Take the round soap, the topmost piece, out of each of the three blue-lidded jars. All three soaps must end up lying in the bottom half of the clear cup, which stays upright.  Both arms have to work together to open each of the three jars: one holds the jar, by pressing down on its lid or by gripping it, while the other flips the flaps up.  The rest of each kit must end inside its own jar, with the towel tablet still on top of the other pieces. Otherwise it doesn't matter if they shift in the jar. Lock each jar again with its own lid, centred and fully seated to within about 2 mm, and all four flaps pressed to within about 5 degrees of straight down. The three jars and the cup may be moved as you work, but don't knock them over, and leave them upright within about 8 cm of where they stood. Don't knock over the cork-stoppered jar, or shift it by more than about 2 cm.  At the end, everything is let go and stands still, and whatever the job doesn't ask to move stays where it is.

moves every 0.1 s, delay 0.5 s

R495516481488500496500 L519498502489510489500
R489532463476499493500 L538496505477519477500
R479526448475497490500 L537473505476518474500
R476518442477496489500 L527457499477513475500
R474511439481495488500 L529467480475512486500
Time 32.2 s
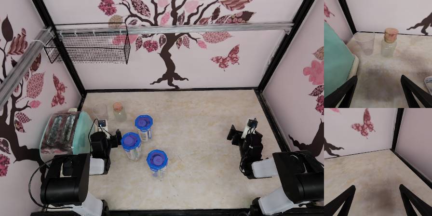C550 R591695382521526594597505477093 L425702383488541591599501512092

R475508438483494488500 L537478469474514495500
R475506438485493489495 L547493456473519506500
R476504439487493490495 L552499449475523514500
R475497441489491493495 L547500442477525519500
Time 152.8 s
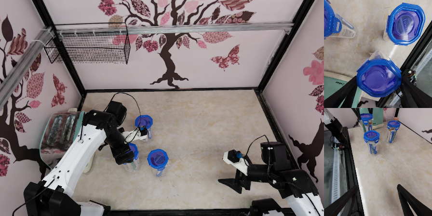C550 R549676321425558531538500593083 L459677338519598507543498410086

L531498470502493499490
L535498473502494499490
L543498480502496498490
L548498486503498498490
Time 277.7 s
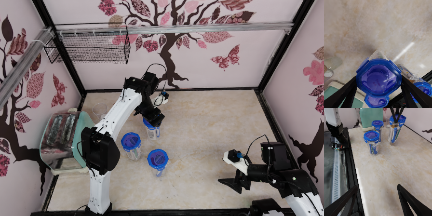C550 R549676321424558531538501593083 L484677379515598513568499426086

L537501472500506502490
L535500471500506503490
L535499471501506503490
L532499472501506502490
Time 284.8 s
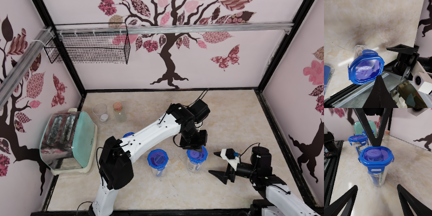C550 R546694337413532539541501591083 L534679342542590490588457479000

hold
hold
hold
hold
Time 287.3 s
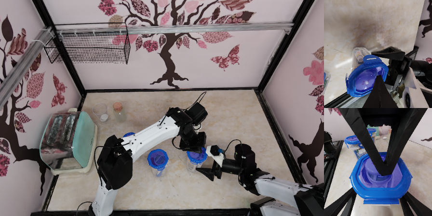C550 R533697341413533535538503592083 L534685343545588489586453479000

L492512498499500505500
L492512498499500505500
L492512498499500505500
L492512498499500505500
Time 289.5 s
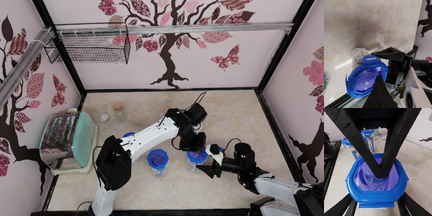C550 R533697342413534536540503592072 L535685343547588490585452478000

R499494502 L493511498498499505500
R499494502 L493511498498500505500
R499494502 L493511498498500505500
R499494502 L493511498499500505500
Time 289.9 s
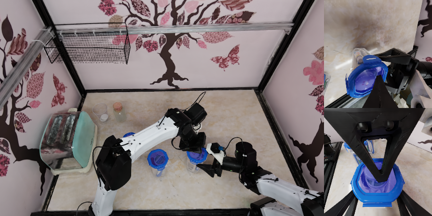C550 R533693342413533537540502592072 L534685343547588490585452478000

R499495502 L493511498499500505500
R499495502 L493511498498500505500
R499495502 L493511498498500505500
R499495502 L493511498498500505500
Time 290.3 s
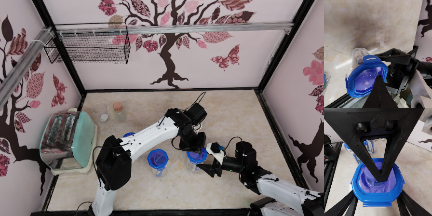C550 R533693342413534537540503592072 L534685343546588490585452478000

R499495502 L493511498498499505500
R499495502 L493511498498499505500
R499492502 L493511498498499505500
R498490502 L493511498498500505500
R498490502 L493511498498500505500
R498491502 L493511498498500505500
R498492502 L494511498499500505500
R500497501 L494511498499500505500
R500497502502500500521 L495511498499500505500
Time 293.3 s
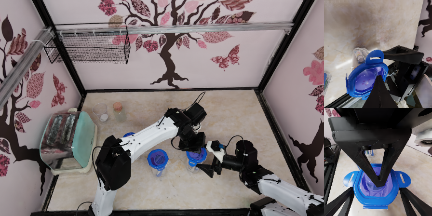C550 R532689343413531539541501591091 L534685343546588490585453478000

R500503499 L494510499499499505500
R500501500 L494510499499499504500
L494510499499499505500
L495511498499500505500
L495511498499500505500
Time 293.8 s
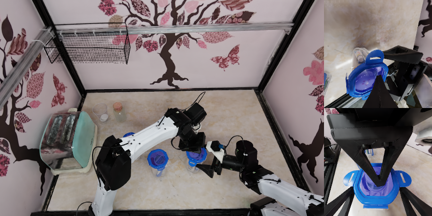C550 R532690343413532538541501591092 L534685343546588490585453478000

R500504501502499501500 L494510499499499505500
R500508501503499501500 L494511499499499505500
R500516494500497500500 L494511499499499505500
R500517488498494499500 L494511499499499505500
R506514478496491500500 L489512494496499507500
R512513469494488500500 L483514490494499510500
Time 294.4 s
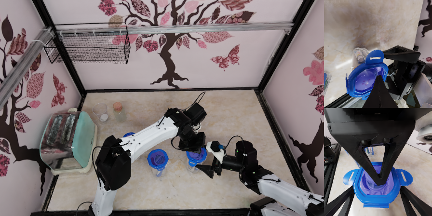C550 R532691342413533538541502591092 L534685343546588490585453478000

R526511467490494500500 L484503490494499510500
R535508467487499501500 L486491490494500510500
R534495474485504500500 L497478511505498506500
R527485478482504499500 L511463533517496499500
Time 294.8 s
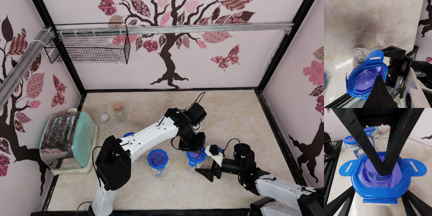C550 R533697340413536534539505592092 L534685343546588490585453478000

R518467486479505497477 L509452529533496495514
R515455494479507495477 L505441519545496492508
R509456498475509493466 L495435496555496489525
R505462500471511490478 L490426484561495486518
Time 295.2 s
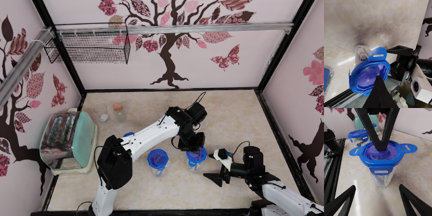C550 R543699335414538534540509591092 L532685342541591488588458480000

R494474501467511489467 L495426480564494476534
R486481502464511488478 L502427480563493469523
R477492502462512487470 L510445482557494465535
R474497505462513486480 L518456484551495462523
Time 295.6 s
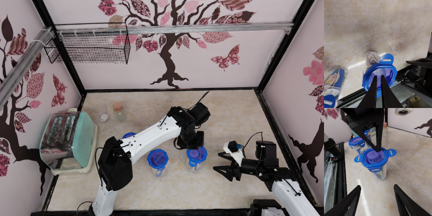C550 R549686336418545536548518586065 L528684346529595509593474473012

R470502506466513486482 L525473495543495464524
R469504508469513486494 L529481504537495466512
R470506508476510487500 L526500514527495476506
R471507509481507489500 L520522516520496487500
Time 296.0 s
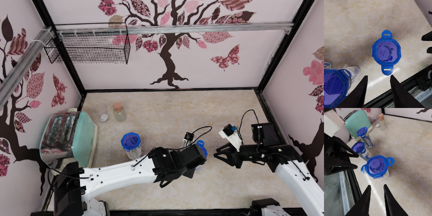C550 R545674338425561526554534577023 L518680330532577555590494457053

R484504505488505493500 L518507512513498487500
R494501502494504496500 L522479507508500482500
R502497499497504497500 L529454504505501475500
R502495499499503498500 L528453503503501476500
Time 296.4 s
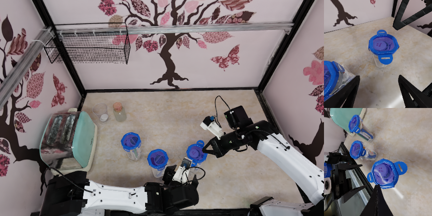C550 R533675341436576506564549559000 L517691326539548579588505454082

R501494500 L524458502502501479500
R500494500 L523460501502501480500
R499494500 L522463501502501481500
R500497499 L517472501501501485500
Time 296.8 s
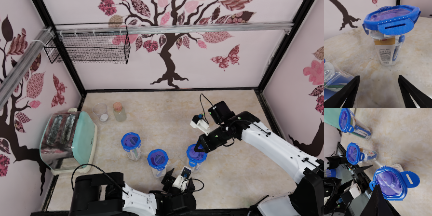C550 R527678343441581498569551551000 L515706329533541585588518456082

L510484500500501491500
L505494500500501495500
L503498499
hold
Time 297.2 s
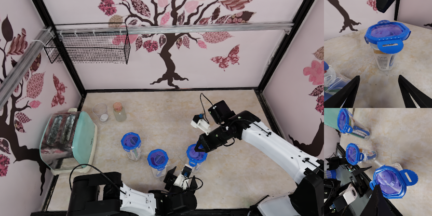C550 R527677343442582499571551549000 L518700329537537585589511457082

L501503499
L500503499
L500503499
L500503499
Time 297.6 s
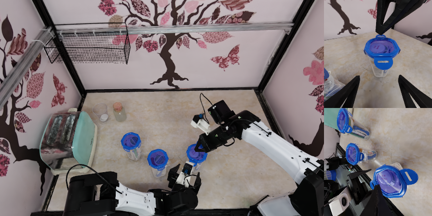C550 R527677343443582498571551549000 L522694329541531586590502457082

L500503499
L500503499
L499503500
L499503500
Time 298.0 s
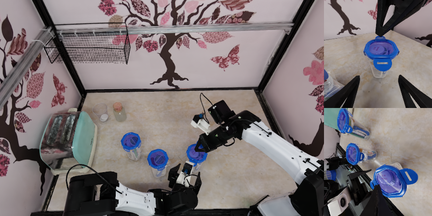C550 R527677342443582499571551549000 L522694329541531586590501457082

R498504503501500501500 L500503501500497502500
R497508505502499502500 L500503501500495502500
R498513504 L505501501500495502500
R499518501 L508500502500495501500
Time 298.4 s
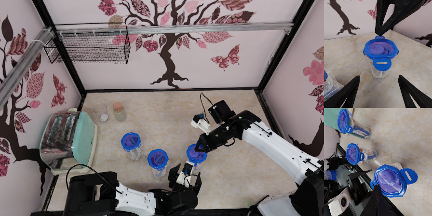C550 R527677342443582499571551549000 L522694329542531585590501456082

R500519500 L508500504500497500500
R500517500 L507501505
R501515499500499500500 L507502508
R502515498 L509501511501499500500
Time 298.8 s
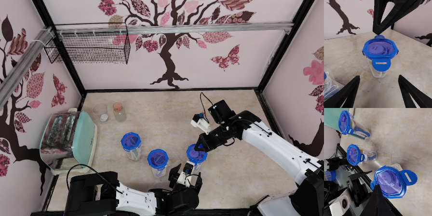C550 R527677343442581500571551550000 L523694329541532586590501457082

R505514497 L510501516
R507515495499500500500 L510501519501501500500
R506511496 L509502523500500500500
R505511496 L506504525500498500500
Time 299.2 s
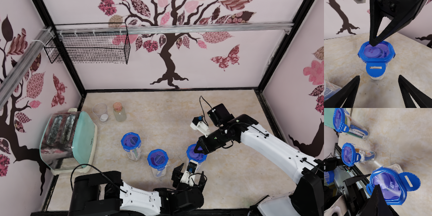C550 R527682343442582500571551549000 L526694330540532586591501458082

R505511496497499499500 L506503518
R504511496497499499500 L505502508
R504511496497499499500 L505500501
R504511496497499499500 L505499501
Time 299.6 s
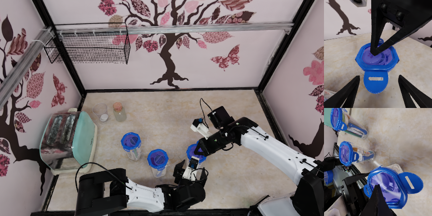C550 R527684342441581501570550550000 L527694335538532587591502459082

R504511496497499498500 L505499501
R504511496497499497500 L504499501
R504510496497500497500 L503500501
R505510496497500496500
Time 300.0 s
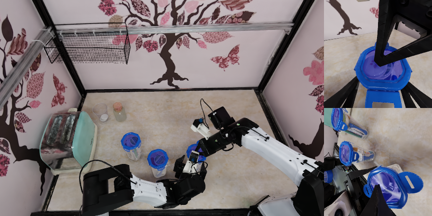C550 R527684342441581501570551550000 L528695340536533587592503461082

R504509496497500496500
R504509496497500496500
R504509497497501496500
R505509497497501496500
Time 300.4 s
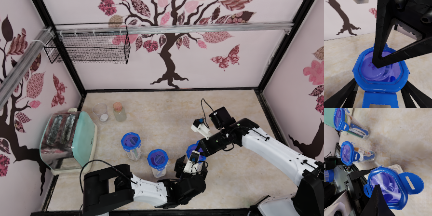C550 R527684342439579500568552551000 L529695340537532587592502461082

R505509497497501496500
R504509496497501496500
R504509496497501496500
R504509496497501496500
R505509497497501496500
R505509497497501496500 L500500500500505500500
R505509497497501496500 L499500501500510500500
R505509496497501496500 L498501501500509500500
R504509496497501496500 L497500499500506500500
R504509496497501496500 L501494496501504498500
R505509496497501496500 L500493496501502498500
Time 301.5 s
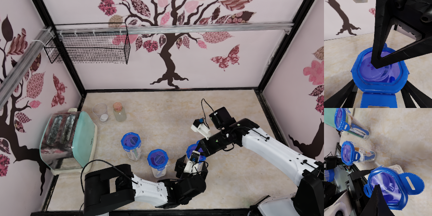C550 R527684342439579500568552551000 L529695340537532587592502460082

R505509497497501496500 L498494497
R505509497497501496500 L498495497
R505509496497501496500 L498496497
R504509496497501496500 L499496498
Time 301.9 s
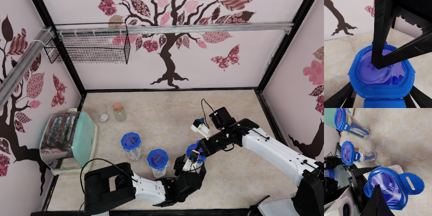C550 R527684342439579500568552551000 L529697342542533584589503455082

R504510496497501496500 L499498499
R505509496496501496500
R505509497496501496500
R505509497496501496500
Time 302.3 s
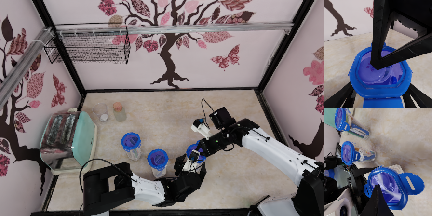C550 R527684342439579500568552551000 L529696341543532584589502454082

R504509496497501496500
R504509497497500496500 L500501500500500500489
R504509497497501496500 L500501500500500500489
R504509497497501496500 L500501500500500500493
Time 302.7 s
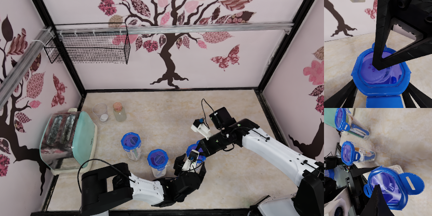C550 R527684342439579500568552552000 L529695341543532584589502454082

R504509497497501496500
R504509497497501496500
R504509498497501496500
R504509498497501496500 L498502500
R505509498497501496500 L497503500500500502500
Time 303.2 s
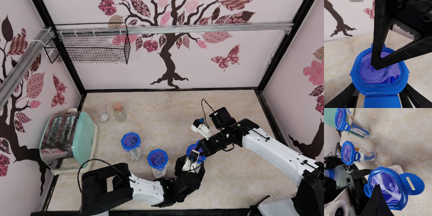C550 R527684342438579500568552552000 L529695341544532584588501453072

R504509498497501496500 L497502500499500503500
R505509498497501496500 L496501500499500504500
R504509498497501496500 L498493500499500502500
R505509498497501496500 L500485500500499500500
R505509498497501496500 L500486501
R505509498497501496500 L501487502
R505509497497501496500 L502490503
